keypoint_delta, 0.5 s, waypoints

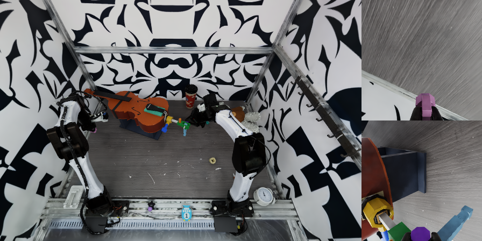R 53 718 555, -67 69 28, 64 73 -25, 15. L -515 793 541, -3 100 5, 50 6 -86, 6. Camera 897, 1 79 61, 100 -1 0

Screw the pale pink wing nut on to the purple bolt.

R494503491507513484488491490 L537481415475499531477494517
